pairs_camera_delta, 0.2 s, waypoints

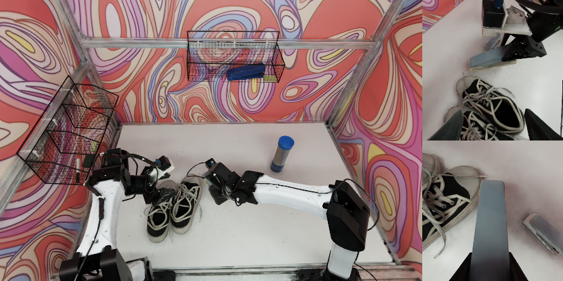R 30 179 857, -25 15 96, 84 -46 29, 32. L -137 147 759, 73 13 67, 44 67 -60, 69. Camera 884, 0 -65 -76

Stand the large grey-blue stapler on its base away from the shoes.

R: position x=-16 y=-36 z=-27 rotation rx=+1.4 ry=-11.4 rz=-8.3 grip=-32 | L: position x=+0 y=-2 z=-2 rotation rx=+0.4 ry=+0.3 rz=-0.1 grip=-1
